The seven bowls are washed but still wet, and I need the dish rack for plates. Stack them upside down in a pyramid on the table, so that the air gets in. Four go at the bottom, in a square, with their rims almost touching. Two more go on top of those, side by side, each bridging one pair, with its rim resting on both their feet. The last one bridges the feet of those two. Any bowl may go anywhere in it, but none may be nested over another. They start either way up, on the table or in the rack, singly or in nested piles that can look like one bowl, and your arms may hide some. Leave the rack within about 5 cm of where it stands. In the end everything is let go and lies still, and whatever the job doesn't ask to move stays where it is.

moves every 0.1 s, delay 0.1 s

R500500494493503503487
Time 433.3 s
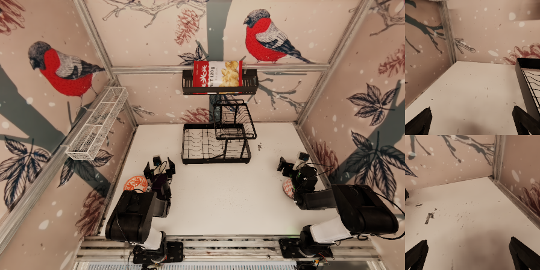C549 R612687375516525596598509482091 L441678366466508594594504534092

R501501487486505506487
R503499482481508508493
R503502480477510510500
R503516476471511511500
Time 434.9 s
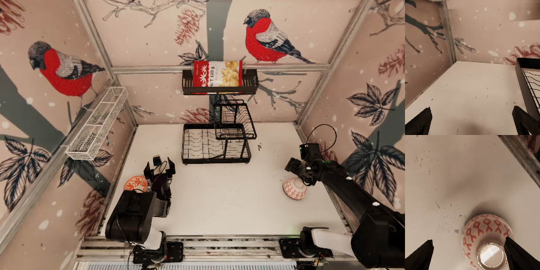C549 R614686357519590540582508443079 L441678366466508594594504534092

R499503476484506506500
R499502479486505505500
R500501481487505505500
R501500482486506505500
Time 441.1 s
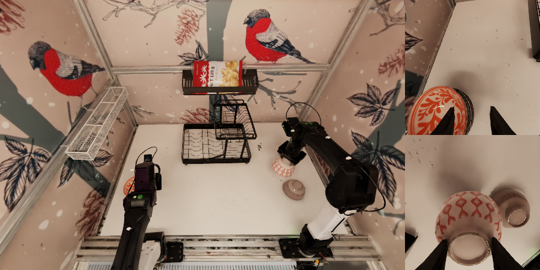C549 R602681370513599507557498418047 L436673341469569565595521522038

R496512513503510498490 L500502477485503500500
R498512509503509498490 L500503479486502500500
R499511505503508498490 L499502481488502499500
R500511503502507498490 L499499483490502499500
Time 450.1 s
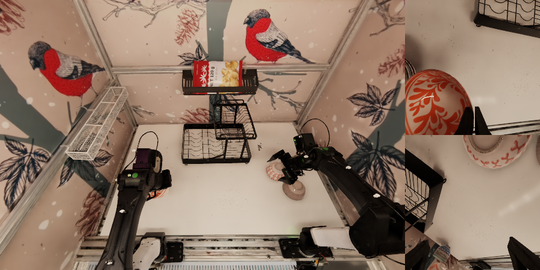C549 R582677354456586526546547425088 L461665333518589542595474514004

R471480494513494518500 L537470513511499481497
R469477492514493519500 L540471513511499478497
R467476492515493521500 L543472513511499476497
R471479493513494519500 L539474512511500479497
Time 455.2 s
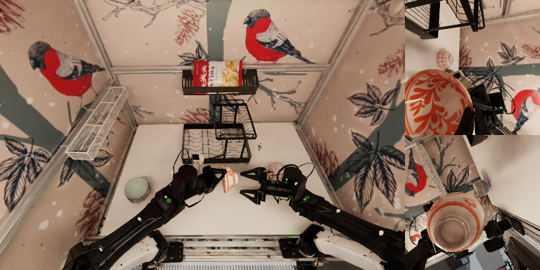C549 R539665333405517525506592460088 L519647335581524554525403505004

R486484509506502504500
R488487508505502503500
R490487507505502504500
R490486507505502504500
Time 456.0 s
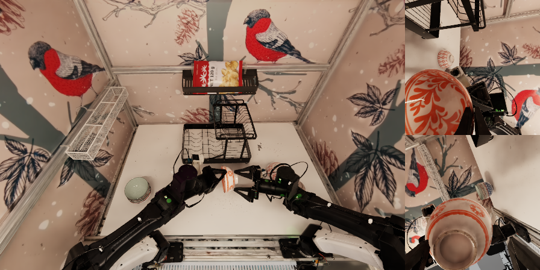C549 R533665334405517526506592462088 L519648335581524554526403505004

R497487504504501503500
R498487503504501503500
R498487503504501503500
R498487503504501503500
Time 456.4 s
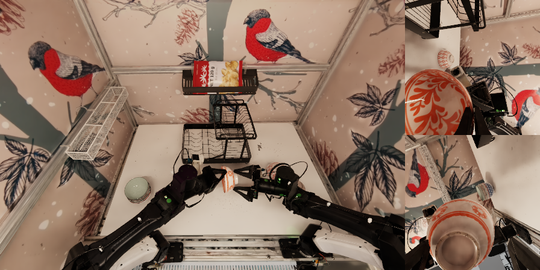C549 R533664335405516527505592462088 L519648335581524554526404505004

R498489503503500503500
R498492502502500502500
R499497501
hold
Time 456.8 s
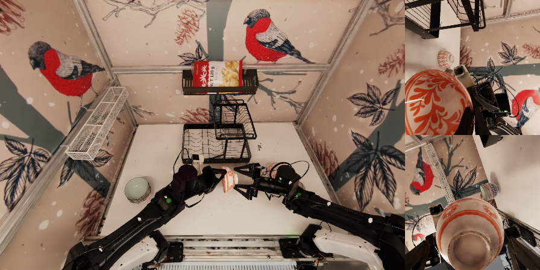C549 R532661336405513528502594465088 L519648335581524554526404505004

hold
R500502499
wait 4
R500501499500500500460
R500501500500500500460
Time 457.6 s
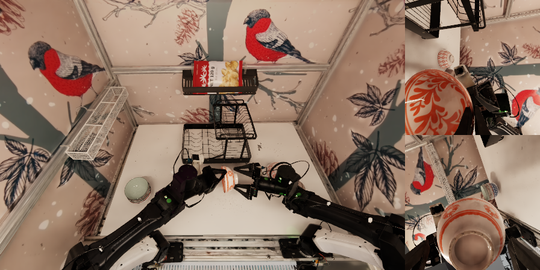C549 R532661336405513527503594465069 L519648335581524554526404505004

R501501500500500500460
R500499499501499501460 L502501498
R500499498501499501460 L502500499
R500499499501499501460 L502500499
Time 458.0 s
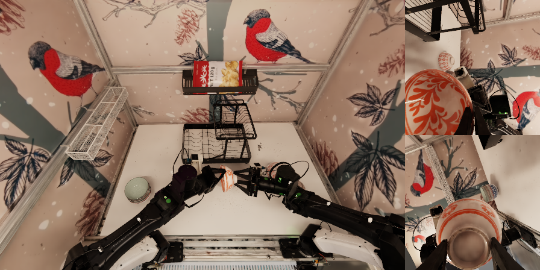C549 R532662336405514529503593464046 L518647336579524556526404505004

R500499499501499501460 L502500499
L502500499
L502500499
L502500499
R500499498 L502500499
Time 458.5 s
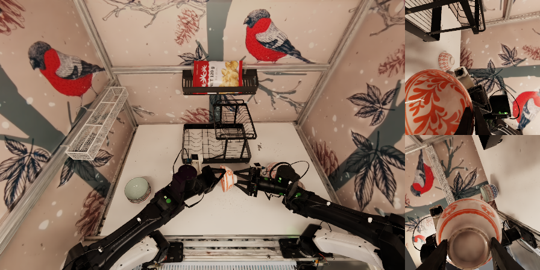C549 R532662336405513529503593465046 L518647336579524556526404504004

R500499498 L502500499
R499499498 L502500499
R499498498 L502499499
R499498498 L501499499
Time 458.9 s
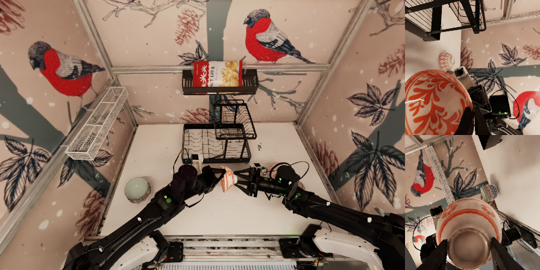C549 R532662336405513529502593464046 L518648336580525555526404505004

R499498499 L501499498
R499498499 L501499498
R499498499 L501499498
R499498499 L501499499
R499498499 L501499499
R499498499 L501499499500501499523
R499498499 L501499499500501499523
L500502500500500500516
L496509503499497503500
R501501502 L495511504499496504500
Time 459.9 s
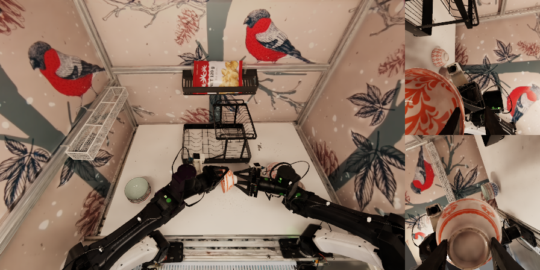C549 R532661336404512527502594466046 L520645334583520552522403503026

R501501502 L496511504499496504500
R511503502500501491490 L486510501499496504500
R521504502500501483490 L477508498499496504500
R530509501501501476490 L463509495498497511512
R536515501501501473490 L454513494497498518512
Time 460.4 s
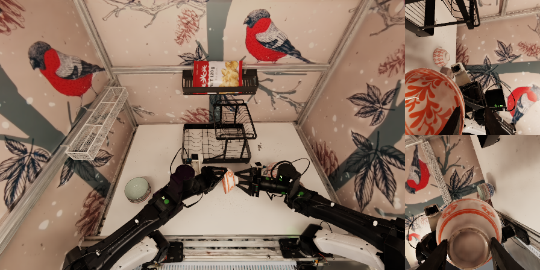C549 R535661336406521527512594468046 L515642334582519554522402501031

R528519498499500478490 L466523494494500520507
R528519495499499478490 L468538493489502525500
R529514494501498479490 L465551492486503530500
R525503498504499484490 L468548493486502526500
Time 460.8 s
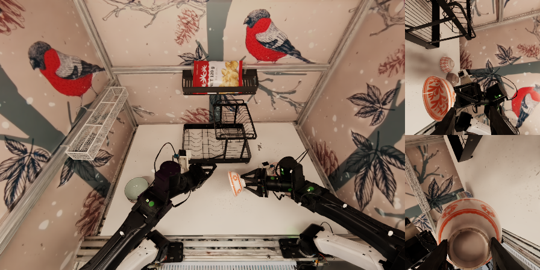C549 R544669335414545525536587465046 L504640334577530557536407500037

R527502499506500483490 L466547491487503527500
R530506499506500480490 L463550489486504528500
R526504500504500484490 L468544490487503524500
R529506500504501482490 L466545489486503525500
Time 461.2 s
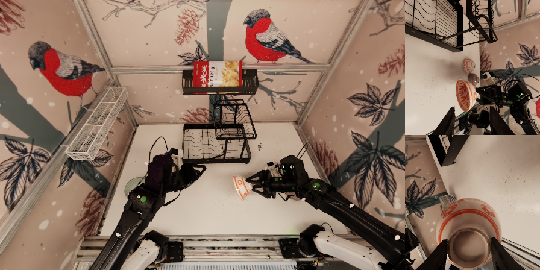C549 R550672334422557525549581469046 L495644335569544557552415503037

R531508499504500479490 L464547487486504526500
R526505500504501483490 L467541488487503522500
R530507500504501481490 L464540486487503523500
R533511500503501479490 L462540485486504525500
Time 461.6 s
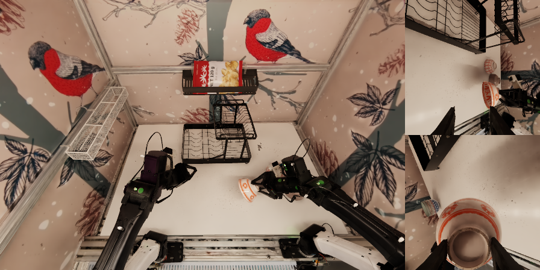C549 R558676334434570526565571473046 L485652336558561554569428507037

R528508500502501482490 L467536486487502521500
R530509500503501480490 L463538486487502523500
R533511500503501478490 L460540484486502525500
R529508500502502481490 L464535486487500521500
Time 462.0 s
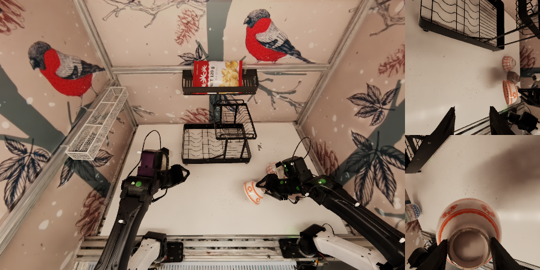C549 R565680333447580528577559476046 L476657337546573551582443509037

R532510500502502479490 L461535485486501523500
R535511500502503477490 L458535484486501525500
R530509500502503481490 L463532485487500521500
R533511499502503479490 L461534484486500523500
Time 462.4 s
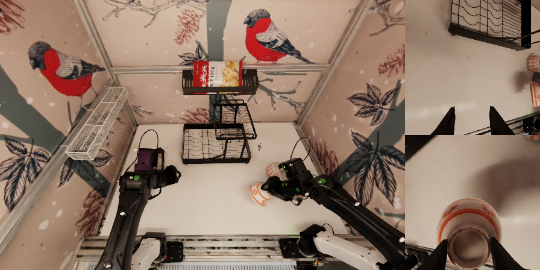C549 R571683333460587529586546478046 L468662338533581549590457510037

R537513498501502476490 L457534483486501525500
R533512497500502479490 L463533483485500521500
R536516495500502477490 L460534482485500522500
R539519493500502475490 L457536481484500524500
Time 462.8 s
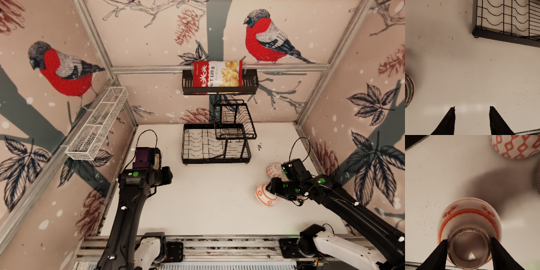C549 R578686334476591533593531480046 L458666339515587547597477511037

R535518492499503478490 L463534480484499520500
R537518492499503477490 L463536480484499520500
R536515493500503477490 L465534480485499520500
R536515493500503477490 L464534481485499520500
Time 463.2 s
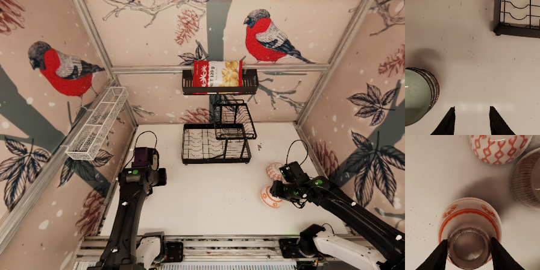C549 R584690333491594534597516482046 L448671339499590544599495512037

R531512494500504480490 L472530481486499515500
R526507495500504485490 L474527481486499513500
R521504496500504489490 L477525480486499512500
R518503496499504491490 L479526479486498512500
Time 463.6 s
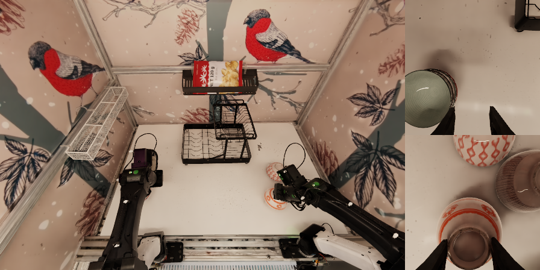C549 R587692333500594535598507482046 L443674340489590543599507512037

R517502496499504492490 L481526479486498510500
R517502496499504492490 L482525478486498509500
R516502496499504492490 L483524479486498508500
R514502495499504493490 L484524478486498508500
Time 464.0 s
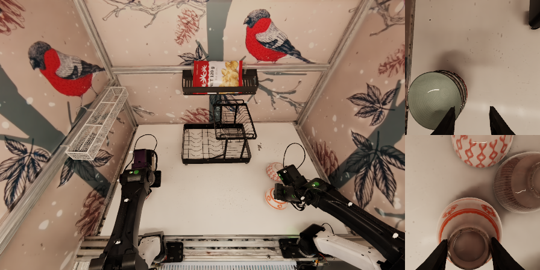C549 R588692333502593536598505482046 L439675340481589542598515512037

R512502495498503494490 L484525478486498508500
R509502495498502496490 L487524477486498507500
R505501497 L489522477487498505500
R502501498 L492521477487498503500
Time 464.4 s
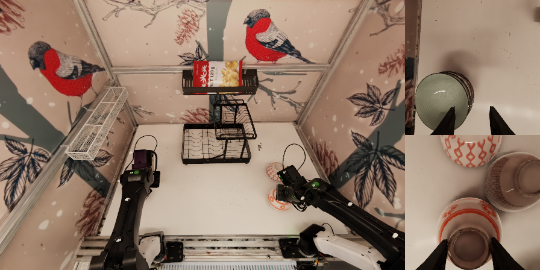C549 R591693332507594535598499481046 L436677340477588541597521511037

L493520477487497502500
L494520476487497502500
L494521476487497502500
L495518477487498501500
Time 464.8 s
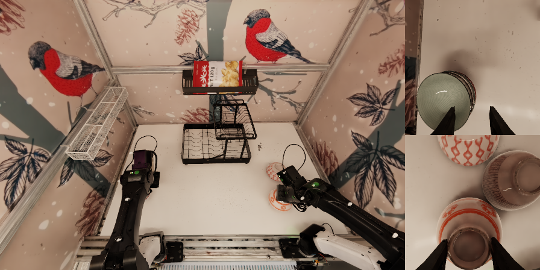C549 R591693332508594534598499480046 L435678339475589538597523512037

L497513482490499501500
L499507488493499500500
L501504492496500500500
L501502496
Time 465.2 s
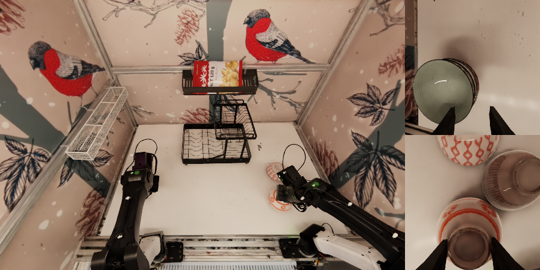C549 R591693332508594534598499480046 L434681335474591531596524511037

hold
hold
hold
hold
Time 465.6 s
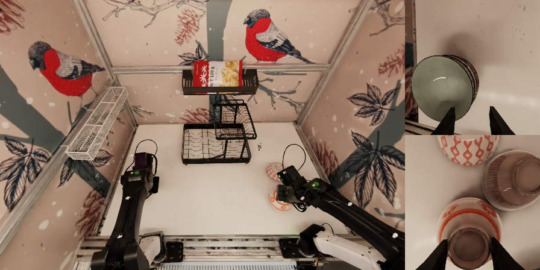C549 R591693332508594534598499480046 L434682334474592529596524511037

R499505500 L499507503
R499509500 L497512505
R498511500501500501490 L496515506
R497509502 L495511509
R496505505503500501490 L496507510504500500500
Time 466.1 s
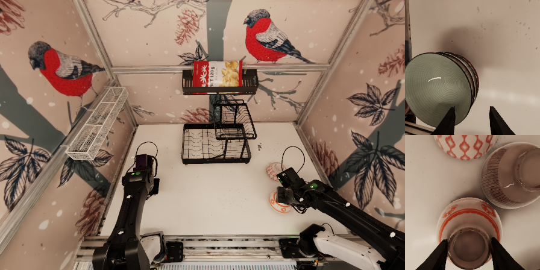C549 R592696330509594532598497480046 L434686334474593527596524510037

R496503506504500501490 L496505511505500500500
R496503505503500501490 L497505510504500500500
R497504504 L497505509503500499500
R497504504 L497506509503501499500
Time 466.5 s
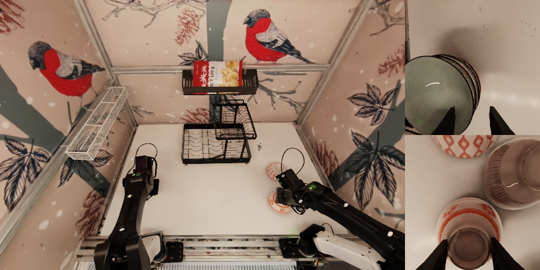C549 R592698331509594533598498479046 L433689335473592528596525511037

R497504504 L498505508503501499500
R498503502 L500502507503501499500
R498503501 L501499507503501499500
R498503500 L501498507503501499500
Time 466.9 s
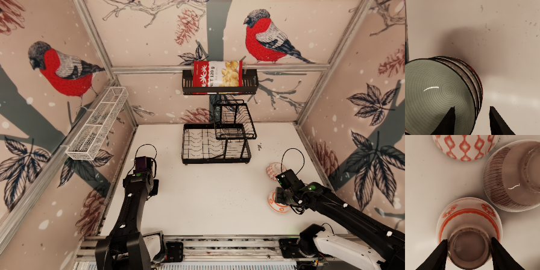C549 R592699332508593535598499478046 L431691335473592528596525511037

R498502500 L501499506503501499500
R499502500 L502499506503500498500
R499502500 L501499504
R499502500 L501499503
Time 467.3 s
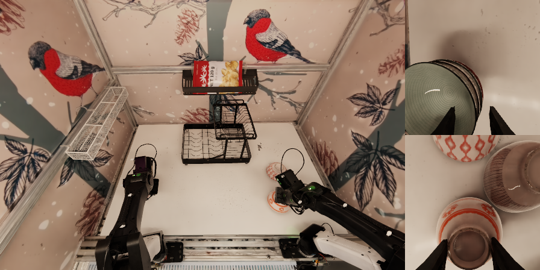C549 R591699332509593535598499478046 L431690336473592529596525511037

R499502499
R499502498
R500502498
R500502498
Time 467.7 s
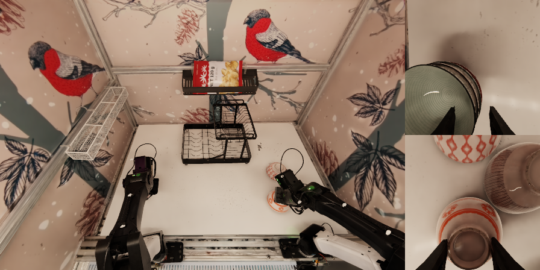C549 R591699332509593536598499479046 L432690337474592530596524511037

R500502498
R500502498
R500501498499500500523 L500500500500500501463
R500501498499500500523 L500500500500500501463
R500501498500500500521 L500500500500500500484
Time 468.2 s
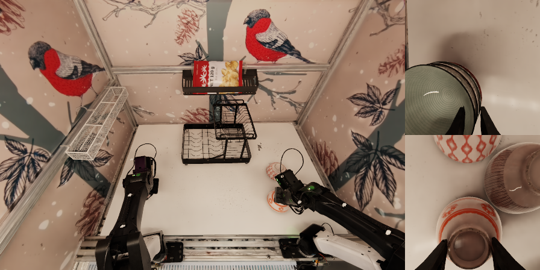C549 R591699332509593536598499479067 L432690337475592531597523510002

hold
hold
hold
R500488500 L499490499
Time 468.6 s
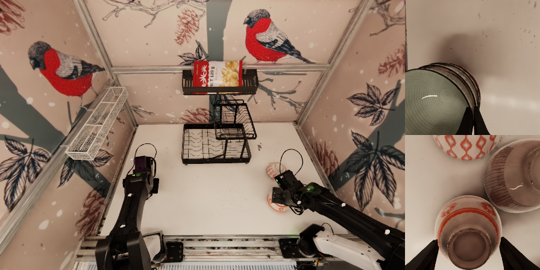C549 R591700332509593535598498479068 L432690337475592531597523510002

R500478500 L499480499
R498471501499502509520 L501463499
R496466503499503517520 L502449502
R492472502497504521511 L514450504502500494499
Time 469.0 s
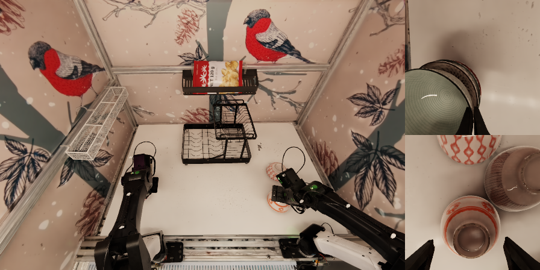C549 R591693333504593536597505476087 L432683337475592530597523511002

R486477500496502522500 L526458502501500487499
R482484499496499518500 L529474499499500485499
R480485502496499519500 L537484499498500482499
R478485504497500520500 L543488500499499480499
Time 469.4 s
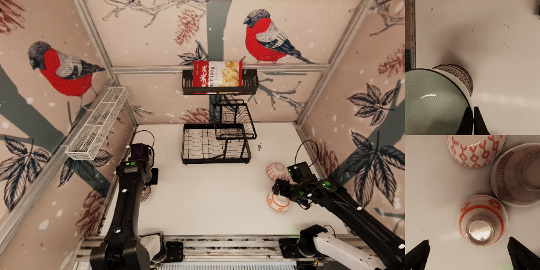C549 R589689333488593533593522472088 L438673338485594530599512512002

R480486506498501519500 L542489503500500481499
R478486507499502520500 L544488505502499480499
R476485510499503522500 L545489507502498479499
R478485512500503520500 L542490507502498481499
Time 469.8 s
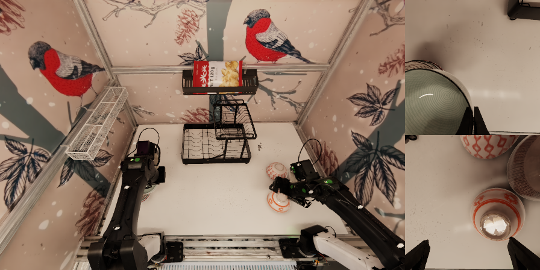C549 R585687333475592530589534469088 L449672339499596529599497512002

R476484513500503521500 L544489509503499479499
R475483514501504522500 L547489510503498478499
R477483514501504520500 L543488511504499480499
R477485514501504521500 L546488512504499478499
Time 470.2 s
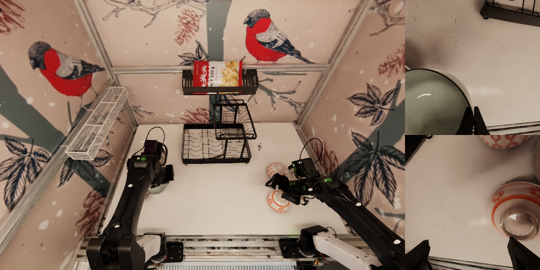C549 R579685335459586530578550464088 L463672340518594528597477513002

R476487514500504522500 L548489512504499477499
R478489512500504521500 L545491510504499479499
R478491511499503521500 L548493509503499478499
R477490511499504522500 L549492510503499476499
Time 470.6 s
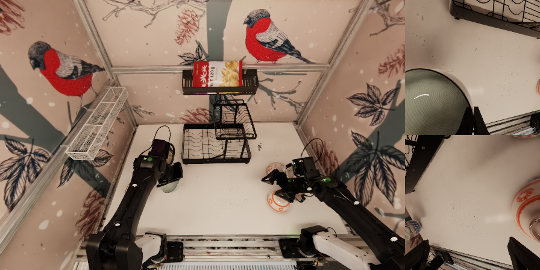C549 R574684338447579531568562460088 L473671342532590530592463514002

R479490512500503521500 L545490510503499478499
R478490512500503521500 L548487511504500476499
R477488513500504523500 L550486512504500475499
R479488512500503521500 L547487511504500477499
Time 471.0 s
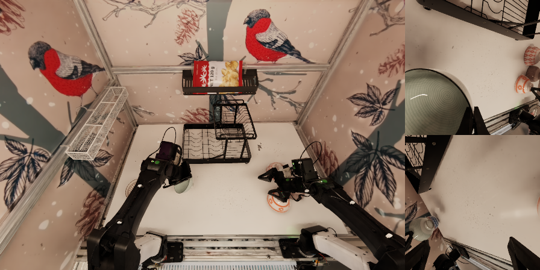C549 R568684340434568532552573455088 L486672344548582531582445516002

R478487512500503522500 L549485512504500476499
R476485513501503522500 L551484513505500475499
R479486512501503521500 L548484512505500476499
R477484513501502521500 L549482512505501475499
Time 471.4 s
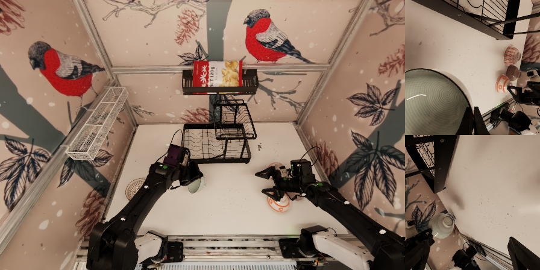C549 R564684342425557534538579451088 L497673345560574532572433518002

R477482514502503523500 L551479514506500473499
R478483513502502521500 L548477513507501475499
R479482512502502521500 L549476512507501475499
R480479513503502520500 L546473513508501475499
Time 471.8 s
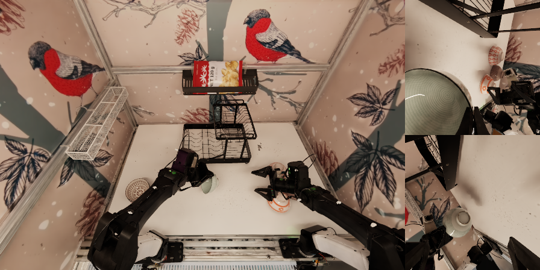C549 R558684344417543536519582446088 L510675347572561533557421521002

R481479512504502519500 L544473512508501476499
R485480510505502516500 L536473510508502479499
R490481508505501512500 L531471509508502481499
R494482507506500508500 L527470508509502482499
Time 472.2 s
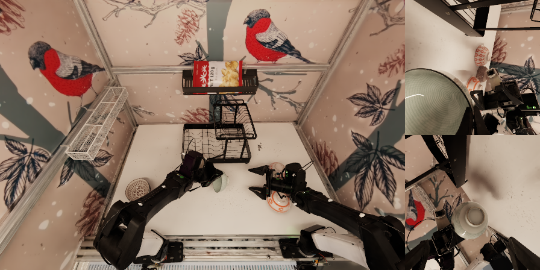C549 R553683346413532539506583445088 L520675349579550535545413521002

R497485505505500505500 L525473506508502483499
R497490503504499503500 L522475504508503485499
R498493501503499502500 L519476503508503486499
R498494501503498502500 L518475503508503487499
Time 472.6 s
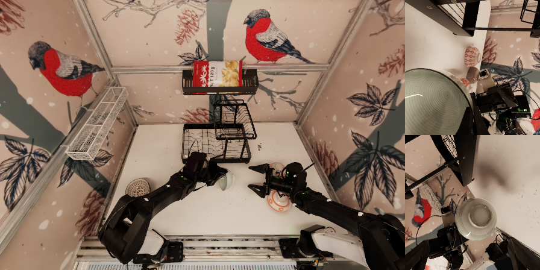C549 R553680347413528540503584446088 L524674351583543536537410521002

R498495501503498502500 L518476502508503487499
R498497500 L518477502508503487499
R499498500 L515478501508503489499
L511478501508503491499
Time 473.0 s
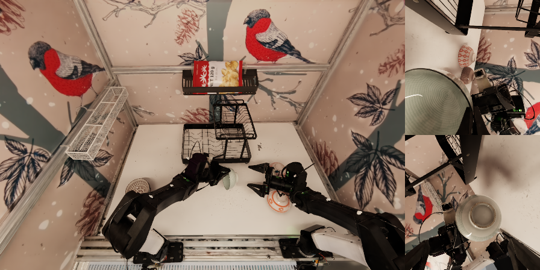C549 R552679347412526540502586449088 L527674351585537537531407521002

L509477501508503492499
L508478500508503493499
L507480500507503494499
L507481499507503494499
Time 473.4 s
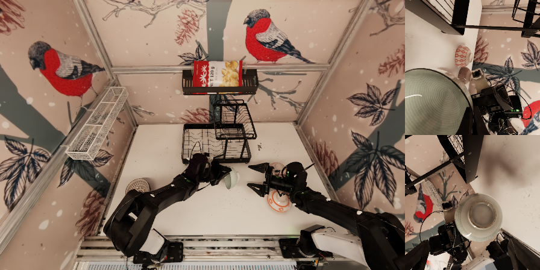C549 R552679347412525539502586449088 L528672352586534538529406519002

L506482499506503495499
L505485499505502496499
L503489500504502497499
L502492500503501498499
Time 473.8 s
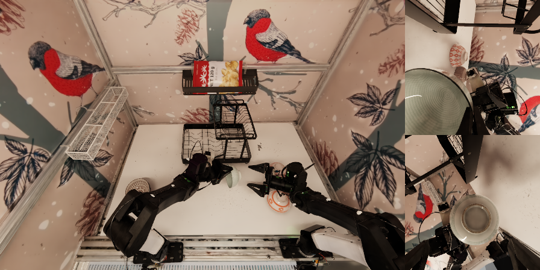C549 R552679347412525539502586449088 L530669351588530537526405515002

L501494500
L500497501
L500498501
L500498501
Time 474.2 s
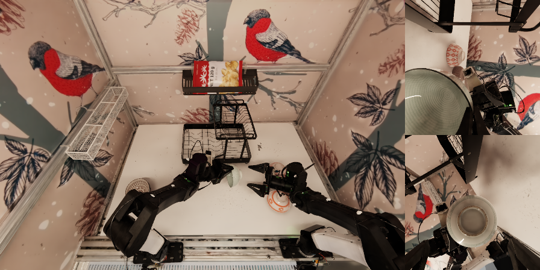C549 R552679347412525539502586449088 L530668352589528537525404514002

L500498501
L500498501
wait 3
L500498501
hold
hold
R493503504499499500500
R486506506499498501500
R482505509500498502500
R487495510504499503500
R489487512507500504500
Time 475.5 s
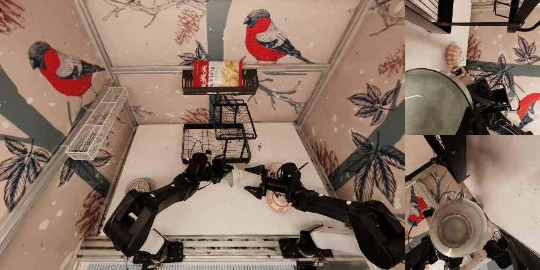C549 R548685346410529533505582443088 L530668352589528537525404513002

R490485513508501504500
R489487513506500504500
R489488513506500503500
R490486513506501503500
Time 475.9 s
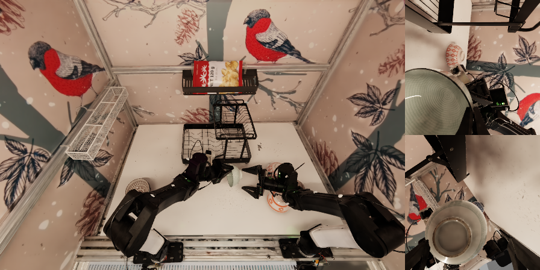C549 R546686347410527533504583444088 L530668352589528537525404514002

R490485513506500503500
R490487513506500504500
R491488512505501503500
R493487510505501503500
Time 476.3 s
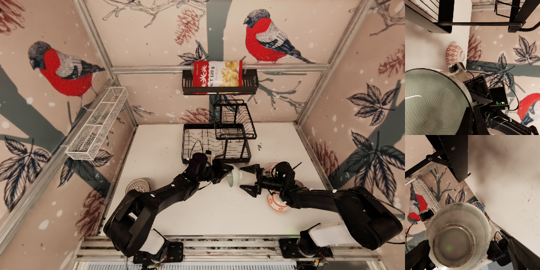C549 R544687349409526532504583445088 L530668352589528537525404514002

R495485509506501503500
R497485510506501502500
R497487509505501502500
R497487509504501502500
